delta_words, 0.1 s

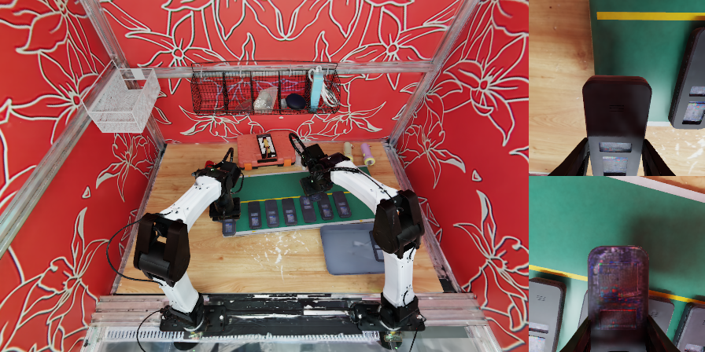R 167 773 519, -7 96 28, 95 -2 32, 47. L -145 771 398, 0 100 0, 100 0 10, 47. Camera 864, -2 79 61, 100 2 0

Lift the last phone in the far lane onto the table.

R left 29 up 10 near 34 tipaway 2 ccw 13 tipleft 3 close 44 L right 14 down 8 away 24 ccw 1 close 44
